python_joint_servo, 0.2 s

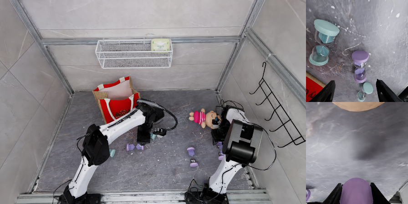R joints -22 109 75 -66 4 -23, 272 -429 52, -21 1 -98, 1 -100 -1, 43. L joints -49 130 120 -86 -5 41, 287 4 105, -2 14 -99, -100 0 2, 64. Camera -110 -51 897, 64 -1 -77, -2 -100 -1
right.servo_j([-0.382, 1.911, 1.301, -1.143, 0.070, -0.399])
right.gripper.move(0.043)
left.servo_j([-0.854, 2.275, 2.094, -1.498, -0.093, 0.722])
left.gripper.move(0.064)

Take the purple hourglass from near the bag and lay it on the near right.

right.servo_j([-0.397, 1.945, 1.241, -1.087, 0.089, -0.403])
right.gripper.move(0.000)
